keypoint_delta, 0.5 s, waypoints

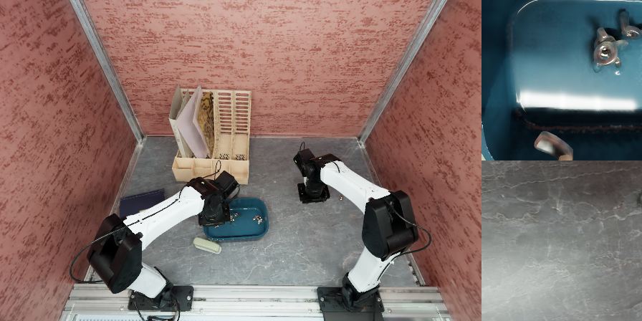R 271 795 448, 16 98 9, 99 -16 1, 32. L -76 783 358, 7 99 12, 99 -8 10, 8. Camera 896, 0 78 63, 100 0 0

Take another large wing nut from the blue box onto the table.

R371494454534502486521483543 L407512486350481455368452447
